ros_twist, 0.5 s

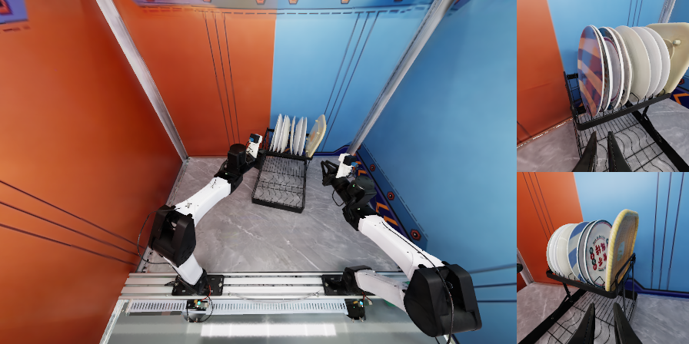R 403 -230 308, 96 29 5, 29 -95 -14, 20. L 483 40 308, 80 -58 -18, -59 -81 2, 13. Camera -56 58 795, 65 0 -76, 0 -100 0

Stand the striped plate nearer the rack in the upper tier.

right_twist: {linear: {x: 0.000, y: 0.000, z: 0.000}, angular: {x: 0.00, y: 0.00, z: 0.00}}
right_gripper: {position: 0.019}
left_twist: {linear: {x: -0.046, y: 0.035, z: 0.025}, angular: {x: -0.02, y: -0.06, z: 0.00}}
left_gripper: {position: 0.012}
